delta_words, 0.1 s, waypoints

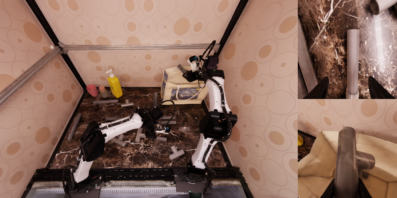R 260 473 613, -39 54 74, 89 3 45, 32. L 44 716 295, 30 95 2, -17 8 -98, 63. Camera 795, 0 77 64, 100 -1 0

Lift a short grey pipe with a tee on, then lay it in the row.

R right 2 down 8 away 4 tipaway 0 close 32 L down 1 tipaway 0 open 1
